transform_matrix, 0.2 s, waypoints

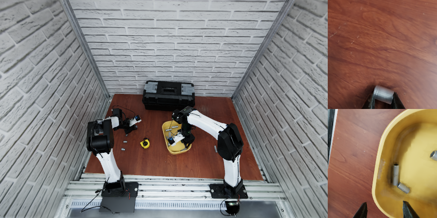R 243 -72 105, -29 -4 -96, 87 41 -28, 42. L 410 285 18, 34 -48 -81, -88 -46 -11, 22. Camera -113 66 891, 63 0 -78, 1 -100 1
right matrix: -0.409 0.866 -0.287 0.243 0.909 0.415 -0.042 -0.072 0.082 -0.278 -0.957 0.105; gripper: 0.042
left matrix: 0.317 -0.884 0.344 0.410 -0.752 -0.456 -0.477 0.285 0.578 -0.108 -0.809 0.018; gripper: 0.022

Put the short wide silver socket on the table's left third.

right matrix: -0.408 0.869 -0.281 0.243 0.909 0.414 -0.040 -0.072 0.081 -0.271 -0.959 0.105; gripper: 0.040
left matrix: 0.318 -0.882 0.347 0.411 -0.752 -0.457 -0.474 0.286 0.577 -0.111 -0.809 0.020; gripper: 0.014
